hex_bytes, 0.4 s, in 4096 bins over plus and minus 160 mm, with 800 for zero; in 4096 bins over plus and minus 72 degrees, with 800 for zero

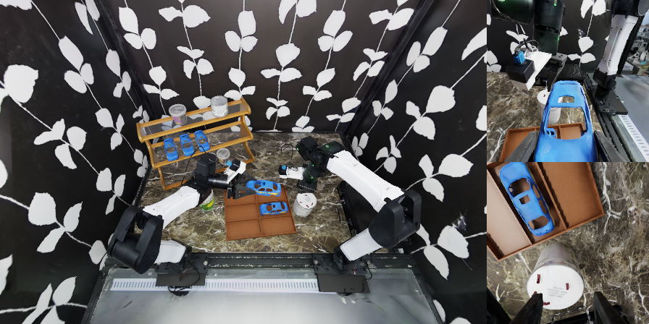R 245 705 419, -9 99 9, 30 -6 95, 47. L 40 630 375, 99 10 -11, -10 -11 -99, 50. Camera 873, 1 79 61, 100 -1 0

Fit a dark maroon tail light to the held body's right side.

79E7DE94981E7767B5CF08BD7F379F831830848EC9
